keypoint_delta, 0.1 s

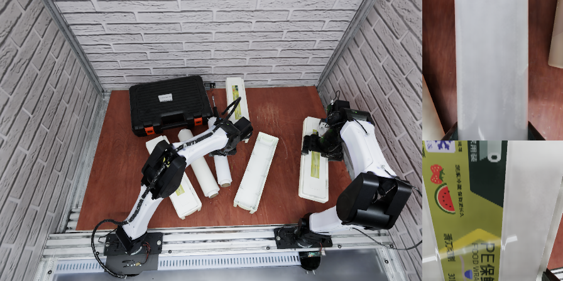R 400 733 377, 1 100 5, 97 0 -25, 88. L 43 820 445, -13 94 32, 99 9 13, 55. Camera 878, 1 86 51, 100 -1 0

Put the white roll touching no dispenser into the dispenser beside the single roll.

R500500500539500490461500510 L501430495473489511554501521
